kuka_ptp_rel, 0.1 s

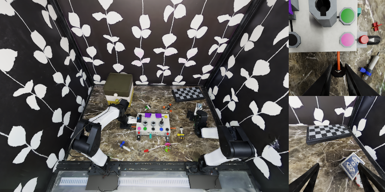R joints 1 89 21 42 15 -1, 377 -348 90, 87 -27 -41, -24 -96 12, 93. L joints -19 92 59 -51 19 73, 257 159 76, -3 -34 -94, -100 4 1, 34. Camera -118 68 886, 63 -1 -77, 0 -100 1

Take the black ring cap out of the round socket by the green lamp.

L: PTP_REL {A1 -0.57, A2 0.19, A3 0.04, A4 0.32, A5 -0.06, A6 -0.61}
L: GRIP(23.3)
